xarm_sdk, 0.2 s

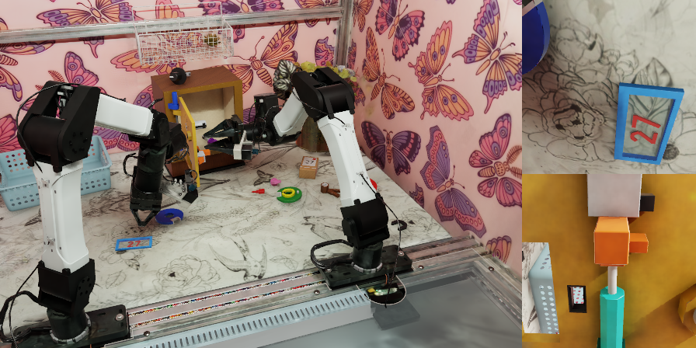R 429 -55 157, -4 100 -2, -1 2 100, 32. L 262 144 75, 15 23 -96, -98 13 -12, 52. Camera -685 148 715, 82 -26 -51, -30 -95 0
right.set_servo_cartesian([428.5, -55.1, 157.0, 91.4, 0.7, -177.6])
right.set_gripper_position(291)
left.set_servo_cartesian([261.8, 144.0, 75.1, -172.7, 14.1, -95.7])
left.set_gripper_position(475)

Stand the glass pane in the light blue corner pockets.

right.set_servo_cartesian([428.6, -55.2, 157.0, 91.4, 0.6, -177.6])
right.set_gripper_position(297)
left.set_servo_cartesian([253.3, 152.9, 68.3, -178.8, 15.2, -98.7])
left.set_gripper_position(479)
